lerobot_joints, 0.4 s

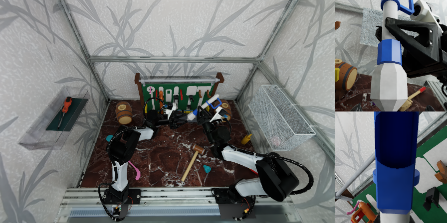R joints 29 81 33 66 11 39, 375 -125 314, 90 30 30, 43 -63 -64, 22. L joints -26 113 62 68 60 -27, 356 -42 251, 3 -99 14, -97 0 22, 57. Camera -116 67 883, 64 -1 -77, -1 -100 1
{"right_j1.pos": 29.4, "right_j2.pos": 80.6, "right_j3.pos": 33.5, "right_j4.pos": 65.7, "right_j5.pos": 11.2, "right_j6.pos": 38.8, "right_grip.pos": 23, "left_j1.pos": -26.3, "left_j2.pos": 113.2, "left_j3.pos": 61.9, "left_j4.pos": 68.0, "left_j5.pos": 60.1, "left_j6.pos": -27.1, "left_grip.pos": 61}

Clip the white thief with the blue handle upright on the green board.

{"right_j1.pos": 29.3, "right_j2.pos": 80.6, "right_j3.pos": 33.4, "right_j4.pos": 66.1, "right_j5.pos": 10.5, "right_j6.pos": 38.7, "right_grip.pos": 0, "left_j1.pos": -20.0, "left_j2.pos": 107.3, "left_j3.pos": 56.0, "left_j4.pos": 69.4, "left_j5.pos": 65.1, "left_j6.pos": -28.8, "left_grip.pos": 61}
